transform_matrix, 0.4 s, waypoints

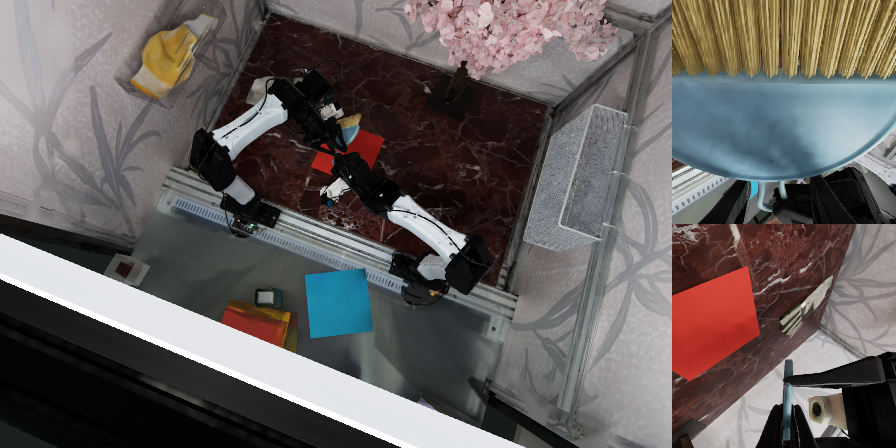R 194 56 215, 51 61 -61, -3 72 69, 3. L 224 74 214, -13 -72 -69, 15 -70 70, 42. Camera -177 -76 1176, 19 8 -98, 36 -93 0
right matrix: -0.859 -0.030 0.511 0.194 0.335 0.722 0.605 0.056 -0.387 0.691 -0.610 0.215; gripper: 0.003
left matrix: 0.980 0.148 -0.129 0.224 0.012 -0.699 -0.715 0.074 -0.196 0.700 -0.687 0.214; gripper: 0.042

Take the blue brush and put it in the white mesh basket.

right matrix: -0.853 -0.032 0.521 0.195 0.340 0.724 0.601 0.055 -0.396 0.689 -0.607 0.217; gripper: 0.000
left matrix: 0.980 0.146 -0.137 0.222 0.008 -0.710 -0.704 0.079 -0.200 0.688 -0.697 0.213; gripper: 0.043
